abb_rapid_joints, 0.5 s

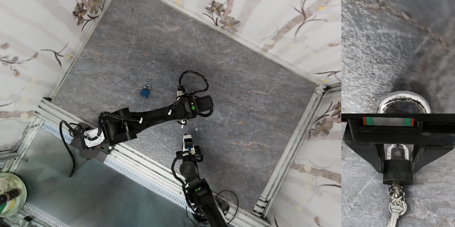R joints 58 73 14 28 20 11, 215 -63 74, 71 50 -50, 58 -81 1, 0. L joints -44 131 104 -64 4 -80, 307 0 22, -4 0 -100, 58 -82 -2, 31. Camera 234 31 920, 5 2 -100, 48 -87 1
T_ROB_R: MoveAbsJ [58.0,73.2,14.0,28.1,19.7,11.2], vmax, fine, tool0;
T_ROB_R: g_MoveTo 0.0;
T_ROB_L: MoveAbsJ [-43.8,130.9,103.8,-64.1,3.5,-80.4], vmax, fine, tool0;
T_ROB_L: g_MoveTo 31.2;

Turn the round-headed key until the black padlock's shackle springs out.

T_ROB_L: MoveAbsJ [-41.8,130.9,102.4,-61.7,1.2,-79.0], vmax, fine, tool0;
T_ROB_L: g_MoveTo 18.9;
